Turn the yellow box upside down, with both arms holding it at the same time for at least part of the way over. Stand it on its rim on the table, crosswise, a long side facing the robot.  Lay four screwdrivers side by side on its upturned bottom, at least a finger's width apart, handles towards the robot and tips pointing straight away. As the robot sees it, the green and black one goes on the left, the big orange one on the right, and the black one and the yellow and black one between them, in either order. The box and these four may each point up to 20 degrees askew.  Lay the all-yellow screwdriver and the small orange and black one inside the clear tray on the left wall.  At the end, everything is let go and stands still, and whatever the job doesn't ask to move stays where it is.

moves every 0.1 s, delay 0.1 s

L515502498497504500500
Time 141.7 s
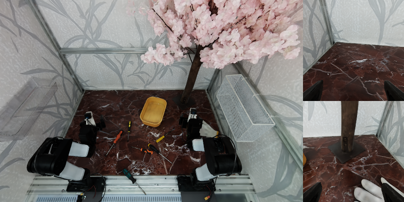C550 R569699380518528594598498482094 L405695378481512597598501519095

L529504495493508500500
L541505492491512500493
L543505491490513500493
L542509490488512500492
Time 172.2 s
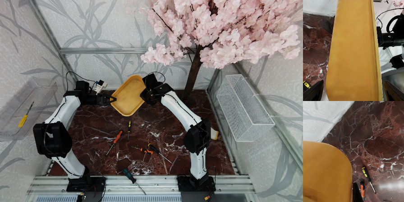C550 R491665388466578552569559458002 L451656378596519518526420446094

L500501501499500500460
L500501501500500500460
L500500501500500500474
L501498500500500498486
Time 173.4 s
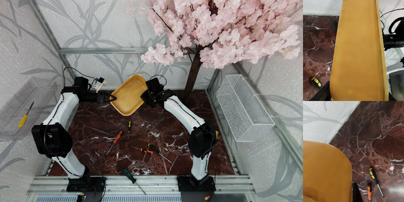C550 R489666389453565559557574464002 L451652379591535522541431440064

R488500508513500523498 L503476495514501523490
R488499508514500523498 L504476495514502523490
R489498509514501523498 L506476495514502523490
R490496509514501523498 L508476494514503523490
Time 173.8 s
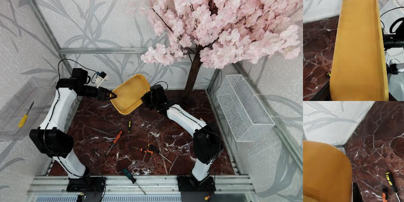C550 R484666391439543566536590475002 L450645378580553528556452433064

R490496510514501523498 L509478494514503523490
R489496510514501523498 L510479493514503524490
R487497511514501524498 L510482494515502523490
R486498510513501524498 L510484493516502523490
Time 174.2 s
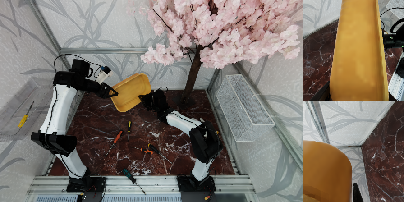C550 R481663393432519571516598488002 L452637377567565536564474427064

R487498509512501524498 L510486492515502523490
R489495508511502522498 L511486493514503522490
R493496506508502518498 L511488494511503517490
R496498506506503515498 L511494496508504516490
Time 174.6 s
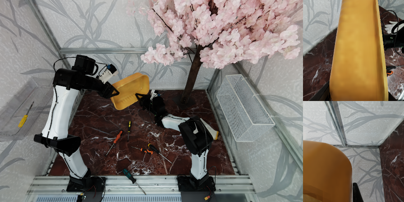C550 R475661396430490571491599505002 L454631376549573548568503426064

R496500506505502514498 L510498497505504514490
R496499506505502513498 L510500498504504515490
R495498506505502512498 L509501498503503514490
R494495505505501512498 L508500496506502513490
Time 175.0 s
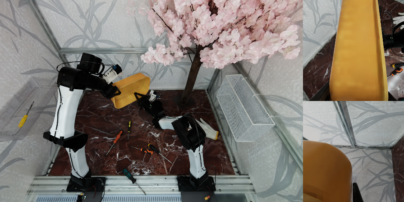C550 R473661397433477570478597510002 L455630375540576552566516426064

R497494505504502509498 L507500497505503509490
R499494504502502506498 L505501499503503506490
R501496504500502503498 L504502499502503504490
R501495504 L504502499501503503490
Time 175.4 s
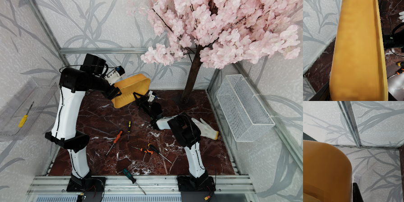C550 R472661398434471569472595513002 L456630375535576554565522427064

R501495504 L504501500501503503490
R501495503 L504501499501503503490
R501496503 L504502500501503503490
R502500504 L504505501499503502490
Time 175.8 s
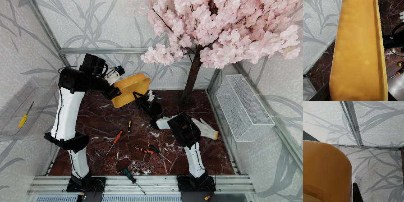C550 R472659398435469569472595515002 L456629374535575556564524427064

R502502504 L504506502499502502490
R501502503 L504506502499502502490
R501501503 L503506501499502502490
R501501503 L503505501
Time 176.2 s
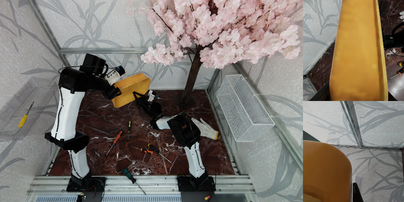C550 R472659398435469570471595515002 L456629374535575556564524427064

R501501502 L503505501
R501500502 L502504500
L502504500
L502504500
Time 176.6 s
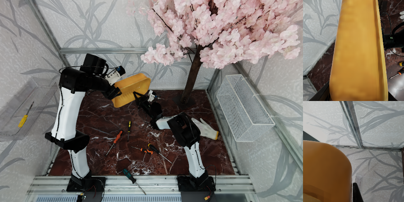C550 R472659398435469570471595515002 L456629374535575556564525427064

L502504500
L502504500
L502504500
L502505500
L502505500
L502505500
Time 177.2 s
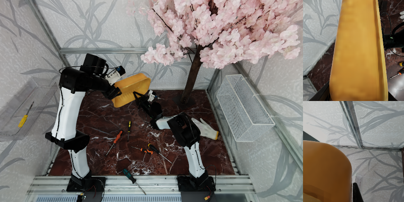C550 R472660399435470570472595515003 L456629375535575556564525427064

L502504499
R500498500 L502503499
R500497500 L502503498
R500497500 L502503498
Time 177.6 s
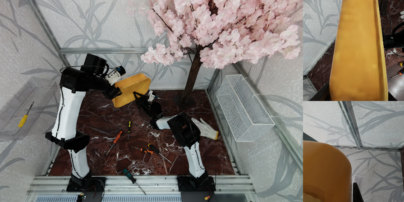C550 R472660399435470570472595514003 L456629375535575556564525427064

R500498500 L502503498
R500498499 L502503498
R500498499500500501540 L502503498
R500498499500500501540 L502503498
R500497496504499499530 L500501498
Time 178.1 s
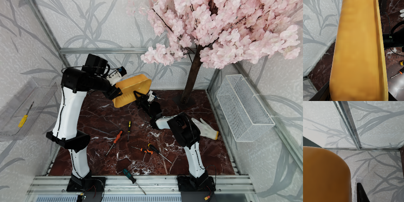C550 R473661401438474574469595507041 L458631375534577554560526424064

R499493491509498497505 L494495499500497497490
R499492490510497497500 L494494498500497497490
R499492491510497497500 L494494498500497497490
R499493491508498498500 L496494497500498497490
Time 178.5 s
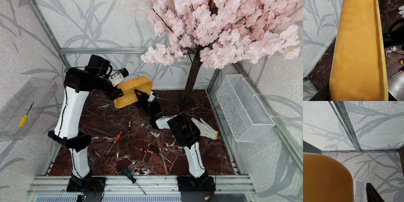C550 R473660401438473573469595510045 L458632375534577553559526424064

R499496493506498498500 L496494497500498497490
R509505486500499494500 L497494498501498498490
R520511479496499489500 L497493499502498499490
R528514474492500486500 L496493499503498500490
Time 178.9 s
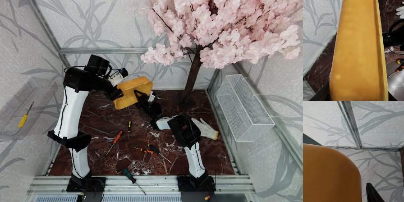C550 R474661395435474571474596512045 L459632374536578551560522424064

R531513476490501485500 L496494500503498500490
R535519484485505485500 L497496501
R536528489480507484500 L498498505
R540532496477510484500 L499501509
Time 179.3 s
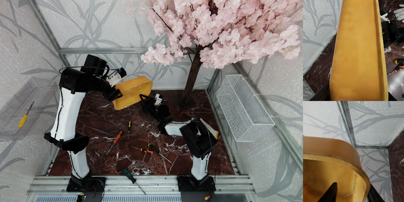C550 R485660387434487574486599505045 L458630372537577552561522424064

R544534500474513484500 L501502510
R546538502472514485500 L504507508504502502490
R547543502470515485500 L508511506506506502490
R548547501469516485500 L511516501510510503490
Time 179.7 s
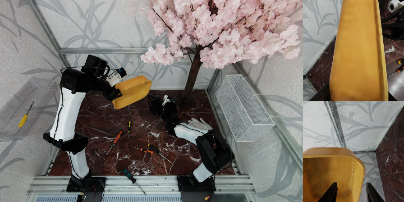C550 R498660386442506581496599490045 L457635373533580551561523424064

R549548499468516485500 L513505499517513501490
R550543498468516486500 L518503498523517501490
R550536498469517487500 L523506498525520501490
R550529497470517488500 L526513500527521503490
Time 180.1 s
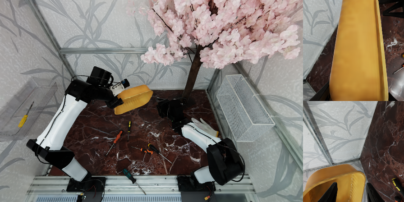C550 R513668385455533583506594466045 L458645370536576554550533420064

R551529494470516489500 L528516501527521503490
R552531491469516489500 L529515502528521504490
R553531489469517490500 L528513502530521503490
R552530487469516490505 L528512501531521503490
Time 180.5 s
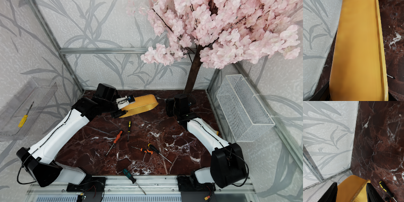C550 R527671385470554579508584446045 L465658368543569558530550419064

R552530487468516490505 L528512500531521503490
R553533486467516490500 L529510500531520503490
R552537485466516490500 L529509500532520503490
R553537482465515491500 L529509499532519503490
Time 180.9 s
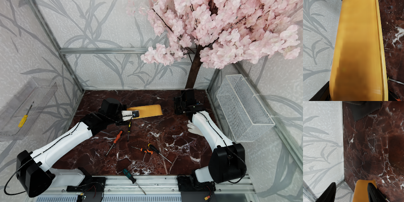C550 R541673385484571568504569428049 L471671365550560563510568427064

R553535480465515491500 L529509498532518503490
R552532479465514492500 L529508498532517502490
R551531477465513492500 L529507498533516502490
R537527477472510494500 L529509498533515502490
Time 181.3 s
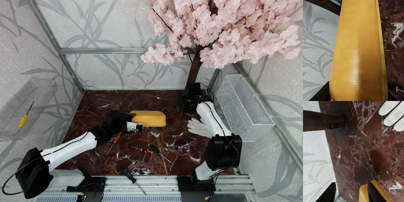C550 R554677385494585552497552415049 L476681363557550565495581442064

R523523477478507495500 L529514498532515502490
R511519478483504496500 L528515497532514502490
R507514484487503496500 L528513496532513501490
R507513488490503496500 L527508495531512499490
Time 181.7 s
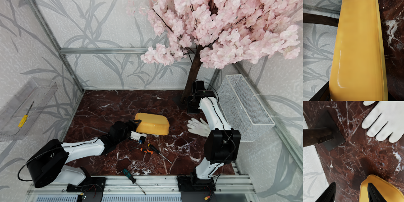C550 R561680382498592540493540409049 L484694361564537567481592467064

R506513490491503496500 L522508494528510499490
R506513490491503497500 L515506495522507499490
R505511492492502497500 L510507495516505500490
R503508493494502498500 L506509495511504500490
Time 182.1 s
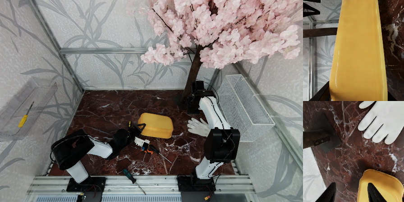C550 R562682381501593536493536407049 L489699361569525568479597486064

R502503496497501499500 L505511494508503500490
R500500498 L504512494506503500490
L503511494504503501490
L501511494503502502490
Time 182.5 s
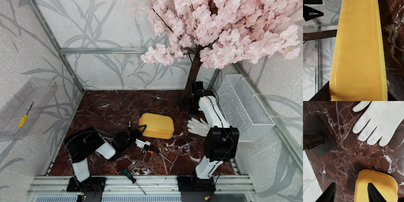C550 R563683379502595532493532406049 L491701361571518568481598495064

L501513494501502502490
L501515494500502502490
L501517494500502502490
L501517494499502503490
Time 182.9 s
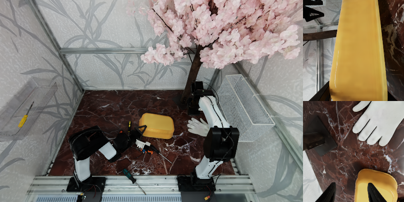C550 R563683379502595532492532406049 L491702361571515569482598497064

L500517494499502503490
L500516494498502504490
L500515493498502504490
L500514493498502504490
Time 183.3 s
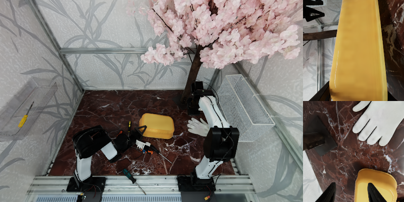C550 R563683379502595532493532406049 L491703361571514569483598498064

L500514494498502505490
L500514493498502505490
L501514494498502504490
L500514495497502504490
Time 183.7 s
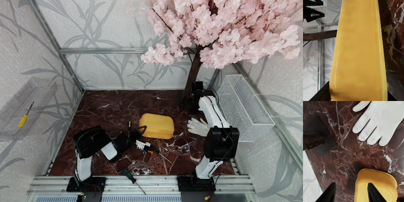C550 R563683379502595532493532406049 L491703360571514569483598498064

L500513496497502504490
L500512496497501504490
L500512496497501504490
L500512496497501504490
L500512497497501504490
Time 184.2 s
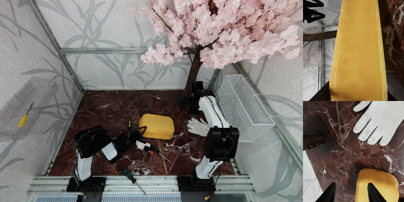C550 R563683379502595532493532406049 L491703360572513568483598499064

L500512497497501504490
L500512497497501504490
L500510497497501503490
L500510498497501503490
L500510498497501503490
L500510498497501503490
L500509498497501503490
L500509498498501503490
L500509498498501503490
L500509498498501503490
L500509498498501503490
L500509498498501503490
L500509498498501503490
L500509498498501503490
L500509498498501503490
L500508498498501503490
L499508498498501503490
L499508498498501503490
L500508498498501503490
